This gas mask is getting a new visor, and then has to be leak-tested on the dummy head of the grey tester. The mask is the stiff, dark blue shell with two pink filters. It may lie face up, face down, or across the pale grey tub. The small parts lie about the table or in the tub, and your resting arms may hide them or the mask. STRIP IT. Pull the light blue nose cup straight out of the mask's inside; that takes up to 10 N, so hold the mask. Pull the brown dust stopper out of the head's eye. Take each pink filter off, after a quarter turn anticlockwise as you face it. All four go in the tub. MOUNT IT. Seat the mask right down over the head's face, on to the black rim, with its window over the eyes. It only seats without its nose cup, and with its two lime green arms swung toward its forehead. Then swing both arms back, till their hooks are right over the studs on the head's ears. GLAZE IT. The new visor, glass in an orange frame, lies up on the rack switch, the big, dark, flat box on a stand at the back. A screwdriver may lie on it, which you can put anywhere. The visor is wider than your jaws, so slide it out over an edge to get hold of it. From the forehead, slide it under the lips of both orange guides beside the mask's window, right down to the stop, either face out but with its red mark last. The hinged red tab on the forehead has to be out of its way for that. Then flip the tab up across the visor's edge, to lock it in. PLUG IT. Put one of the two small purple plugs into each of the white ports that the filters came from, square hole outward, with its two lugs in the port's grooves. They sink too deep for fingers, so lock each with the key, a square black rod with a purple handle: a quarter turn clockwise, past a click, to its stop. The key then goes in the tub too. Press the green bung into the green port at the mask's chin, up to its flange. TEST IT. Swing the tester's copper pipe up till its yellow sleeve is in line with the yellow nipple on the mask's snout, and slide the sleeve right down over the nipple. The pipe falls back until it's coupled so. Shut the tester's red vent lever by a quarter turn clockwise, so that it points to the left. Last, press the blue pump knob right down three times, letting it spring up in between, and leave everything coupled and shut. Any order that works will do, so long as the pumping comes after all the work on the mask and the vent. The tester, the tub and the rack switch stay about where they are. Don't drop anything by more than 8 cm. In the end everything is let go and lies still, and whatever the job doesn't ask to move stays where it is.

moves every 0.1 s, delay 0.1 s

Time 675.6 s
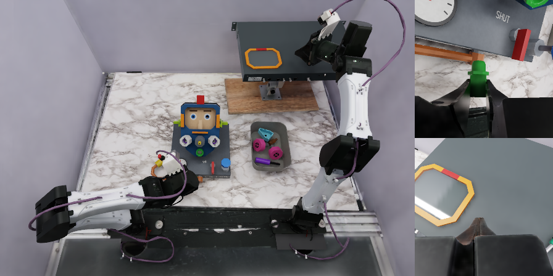C560 R580647423446528580583502556000 L486719328528571564582448521020

R499500499 L523442523487488465490
L524441524488489465490
L525443523491491467490
L526447522494493470490
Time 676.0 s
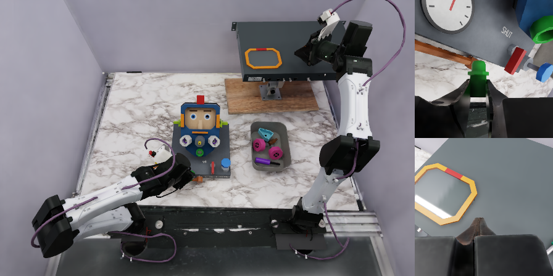C560 R579646423445528579582502557000 L483716333530579554569443545020

L527449521498494473490
L527448522500494474490
L527446525502494475490
L525446527504494476490
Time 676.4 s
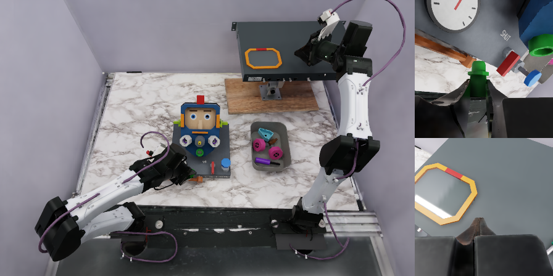C560 R579647423445528579582502557000 L484715335534583544559445559020

L525447527505495477490
L524448526506495478490
L524448527506495478490
L523448527507494479490
